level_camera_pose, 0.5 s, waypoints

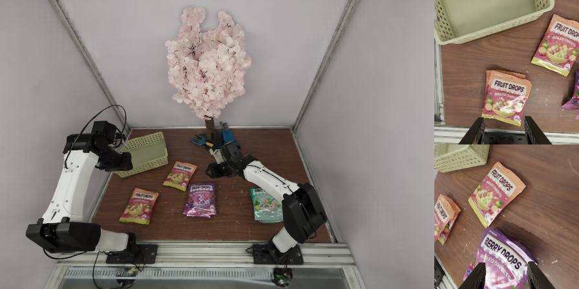R -41 720 440, -62 74 28, 76 47 45, 45. L -394 614 400, -4 96 27, 100 2 6, 41. Camera 871, -1 76 65, 100 2 0
R490680360438574528576547545045 L401653350496596527600502506041

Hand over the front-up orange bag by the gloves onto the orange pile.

R468691374414549511549587493044 L401651352498595532600500507042
